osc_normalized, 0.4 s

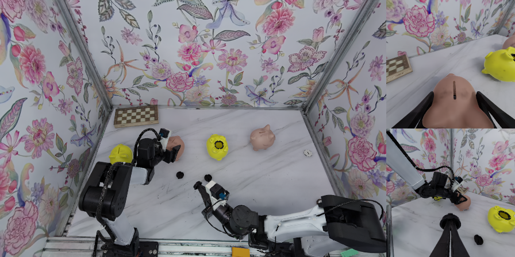R 166 53 199, 74 67 -1, 67 -74 1, 1. L 421 179 99, 81 -46 -35, -49 -87 0, 76. Camera -136 62 884, 64 2 -77, 1 -100 -1

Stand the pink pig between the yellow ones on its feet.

[0.138, 0.139, 0.002, 0.000, 0.002, 0.005, 1.00, -0.063, 0.017, 0.190, -0.026, 0.044, 0.005, 0.26]
